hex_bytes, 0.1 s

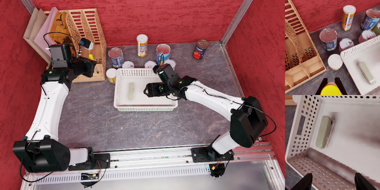R 37 726 393, -53 79 30, 84 44 31, 59. L -232 587 470, 30 60 74, 92 3 -40, 12. Camera 853, -1 89 46, 100 1 0

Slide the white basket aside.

7F17F782A77D7AB8475A77F17708018468097BDFFF
